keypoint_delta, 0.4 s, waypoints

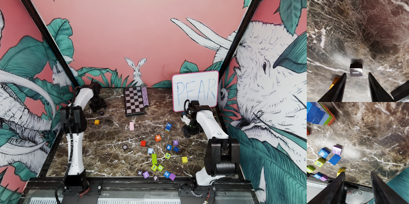R 223 790 379, 0 100 -1, 92 1 39, 59. L -386 860 600, 0 100 2, 82 -1 58, 50. Camera 895, 0 78 62, 100 0 0

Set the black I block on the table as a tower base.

R500500500496500498504500502 L500516501497501489504499495
